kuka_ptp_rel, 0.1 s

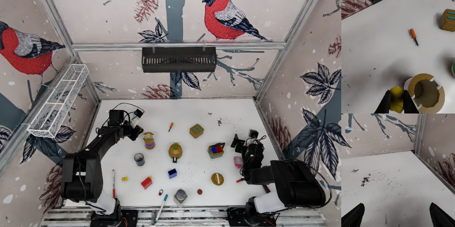R joints -2 87 11 62 14 3, 355 -353 98, 94 -25 -25, -26 -96 -1, 91. L joints -1 92 59 -18 29 29, 401 215 123, 53 -48 -70, -65 -76 2, 18. Camera -119 49 883, 64 0 -77, -1 -100 -1

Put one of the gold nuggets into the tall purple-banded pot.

L: PTP_REL {A1 -1.70, A2 -1.32, A3 -1.53, A4 0.26, A5 -0.53, A6 -0.52}
L: GRIP(12.5)
